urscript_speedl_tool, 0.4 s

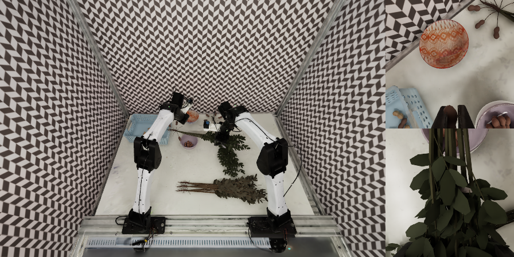R 123 746 525, -35 94 5, 20 2 98, 78. L -72 728 672, 20 83 53, 80 17 -58, 12. Camera 888, -2 78 63, 100 2 0

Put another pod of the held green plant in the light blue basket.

speedl(in_tool([-0.002, -0.002, 0.001, 0.00, 0.00, 0.00]), a=5) # right
rq_move(57) # right
speedl(in_tool([-0.041, -0.133, -0.031, 0.05, 0.08, -0.16]), a=5) # left
rq_move(234) # left
